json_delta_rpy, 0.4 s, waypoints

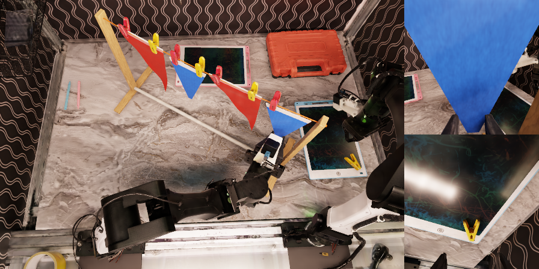R 270 -435 114, -12 -10 -99, 44 -90 4, 46. L 239 -175 194, 84 -54 0, -54 -84 9, 27. Camera -7 29 866, 37 -1 -93, -4 -100 -1

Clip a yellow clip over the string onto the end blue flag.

{"right": {"position": {"x": -30.0, "y": -19.0, "z": -27.7}, "rotation": {"roll": -2.4, "pitch": 9.4, "yaw": 0.1}, "grip": 0.51}, "left": {"position": {"x": 0.0, "y": 0.0, "z": -0.2}, "rotation": {"roll": 0.1, "pitch": 0.0, "yaw": 0.0}, "grip": 0.22}}
